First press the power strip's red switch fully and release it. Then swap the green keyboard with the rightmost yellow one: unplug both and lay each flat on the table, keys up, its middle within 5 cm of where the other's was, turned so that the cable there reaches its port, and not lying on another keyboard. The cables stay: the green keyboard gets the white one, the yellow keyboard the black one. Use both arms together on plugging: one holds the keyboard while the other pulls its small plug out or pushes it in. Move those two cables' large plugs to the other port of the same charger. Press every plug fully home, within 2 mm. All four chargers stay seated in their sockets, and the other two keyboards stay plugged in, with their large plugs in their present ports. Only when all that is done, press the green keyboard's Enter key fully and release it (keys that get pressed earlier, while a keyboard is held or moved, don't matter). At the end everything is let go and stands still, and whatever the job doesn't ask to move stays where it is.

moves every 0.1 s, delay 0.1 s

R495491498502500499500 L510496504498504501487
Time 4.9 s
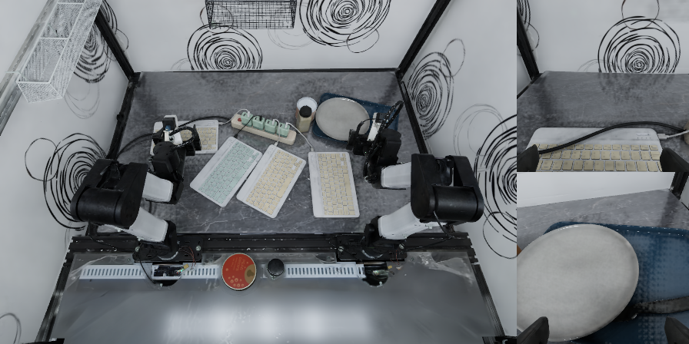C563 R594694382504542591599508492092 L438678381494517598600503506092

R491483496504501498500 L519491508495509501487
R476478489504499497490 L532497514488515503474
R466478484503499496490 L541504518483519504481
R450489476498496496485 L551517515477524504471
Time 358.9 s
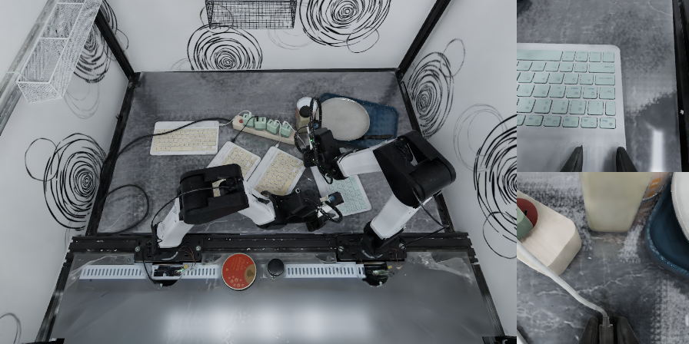C563 R549711375485572568597499523018 L562707319581555521525501403026

R500497503 L493512501499499505500
R500497503 L493512501499499505500
R500497503 L493512500499499505500
R500497503 L493512501499499505500
R499497502 L493512501499499505500
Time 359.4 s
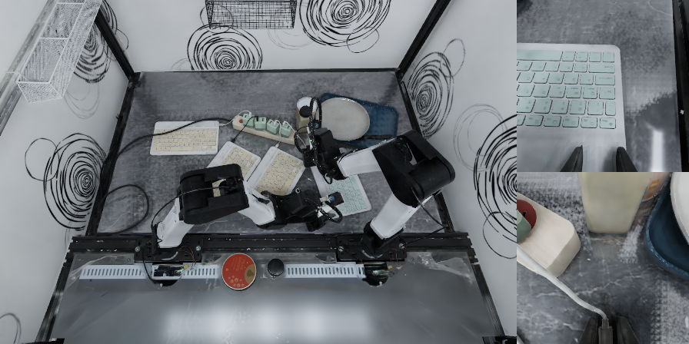C563 R550711375485572568597499522018 L562707319581555521525501403026

R498497502 L493512500499499505500
R498497502 L493512500499499505500
R498497502 L493512501499499505500
R498498502 L493512501499499505500
R499498501 L493512500499499505500
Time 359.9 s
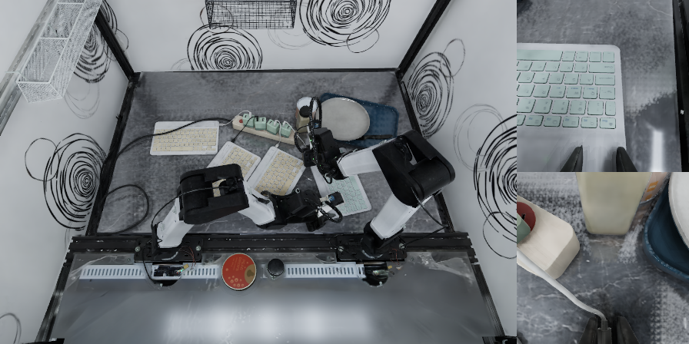C563 R550711375486571569598499522018 L562707319581555521525501403026

L493512501499499505500
L493512501499499505500
R500494499 L493512500499499505500
R501489498 L493512501499499505500
R502473496502500501500 L493512501499499505500
R502457495505500503500 L493512501499499505500
R514459493503500502495 L496502500499499502500
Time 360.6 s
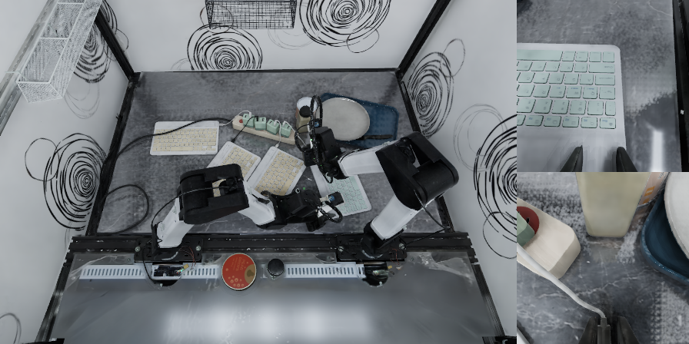C563 R550707375485570569598499522018 L562707319581555521525501403026

R526472490499500501495 L500492500500500500500
R536490491495499499493 L497467500501500496500
R536501492493498498495 L494441500502500492500
R529513489491496498495 L479426500502500490500
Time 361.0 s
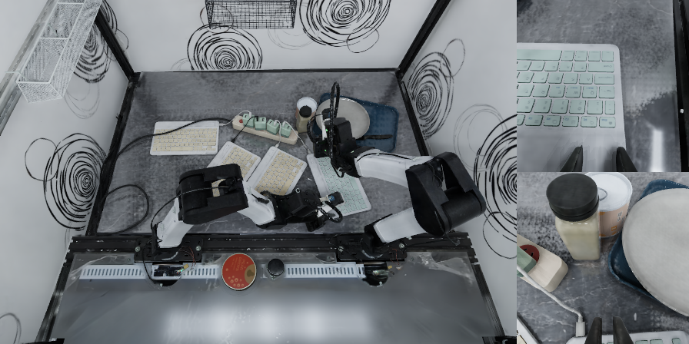C563 R558695376486566574598500518010 L560707319580557521525501403026

R522521486490494498500 L472411501504500485500
R517527482489494498493 L472401505505502479500
R515531480488494498500 L473398507505504475500
R508526482490495499500 L473413511505504478500
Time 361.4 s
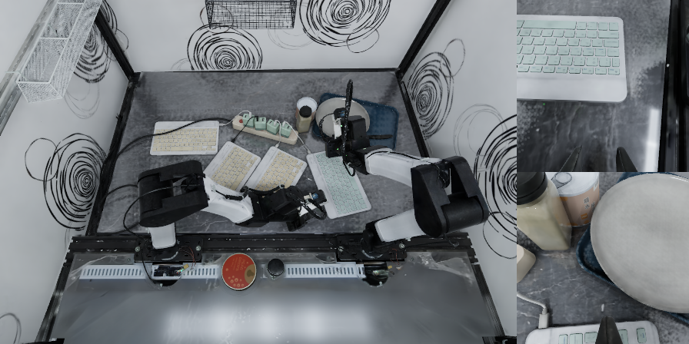C563 R567698376488570570598499517000 L543699317574564520526500403026

R502520484492495499500 L471430514506504482500
R498514487494496500500 L480452516506503487500
R497511488495496500500 L487468517507502491500
R498511488495497501500 L503466513508503489500
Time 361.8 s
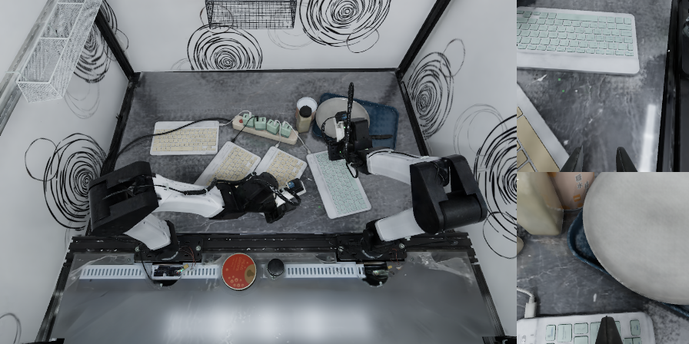C563 R569701374488573567598498519000 L528694321573566519528497404026

R498511489495497501500 L514458509509503485500
R499510490496498501500 L523449509510504481500
R499506494497499500500 L526446510510503479500
R500503497 L526445510511503479500
